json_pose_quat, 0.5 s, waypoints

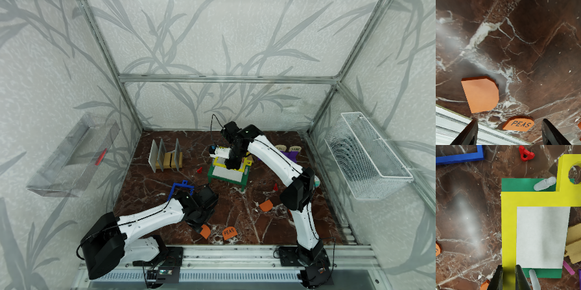R 336 5 189, 7 23 -97, 96 -27 0, 12. L 130 112 68, 7 -22 -97, 78 -59 19, 64. Camera -115 62 886, 64 -1 -77, 0 -100 1
{"right": {"position": [0.336, 0.005, 0.189], "rotation": [0.074, -0.792, -0.598, -0.098], "gripper": 0.012}, "left": {"position": [0.130, 0.112, 0.068], "rotation": [0.117, 0.892, 0.436, -0.016], "gripper": 0.064}}

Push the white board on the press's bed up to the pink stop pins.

{"right": {"position": [0.336, 0.010, 0.184], "rotation": [0.069, -0.792, -0.599, -0.096], "gripper": 0.000}, "left": {"position": [0.104, 0.122, 0.064], "rotation": [0.052, 0.895, 0.429, -0.109]}}
